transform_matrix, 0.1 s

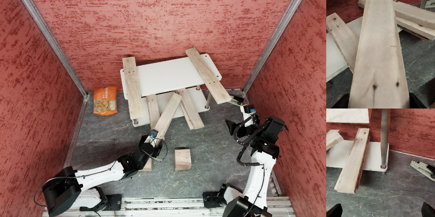R 312 -363 283, 86 28 -43, 32 -95 1, 92. L 277 27 159, 82 -38 -43, -47 -88 -10, 66. Camera -99 -18 1005, 56 0 -83, -3 -100 -2
right matrix: 0.403 0.319 0.858 0.312 0.146 -0.948 0.284 -0.363 0.903 0.011 -0.428 0.283; gripper: 0.092
left matrix: 0.342 -0.467 0.815 0.277 -0.284 -0.878 -0.384 0.027 0.896 -0.100 -0.433 0.159; gripper: 0.066

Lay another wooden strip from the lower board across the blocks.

right matrix: 0.365 0.344 0.865 0.313 0.117 -0.939 0.324 -0.354 0.924 -0.016 -0.383 0.266; gripper: 0.093
left matrix: 0.232 -0.671 0.704 0.244 -0.262 -0.740 -0.619 0.017 0.937 -0.041 -0.347 0.189; gripper: 0.047
